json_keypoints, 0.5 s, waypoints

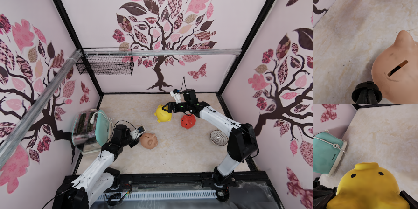R 388 -20 227, 37 76 -53, 50 -64 -58, 80. L 254 170 122, 60 -52 -61, -78 -53 -32, 1. Camera -135 62 883, 65 -1 -76, -2 -100 0
{"right": {"points": [344.4, -111.3, 290.5, 363.4, 12.6, 256.0, 413.5, -51.8, 197.9]}, "left": {"points": [181.5, 232.4, 195.1, 245.7, 164.6, 119.0, 261.8, 175.5, 125.7]}}

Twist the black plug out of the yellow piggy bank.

{"right": {"points": [371.7, -74.1, 297.1, 394.7, 13.1, 212.6, 424.8, -33.9, 192.9]}, "left": {"points": [181.9, 236.6, 195.8, 233.0, 195.9, 94.7, 246.3, 210.6, 97.4]}}
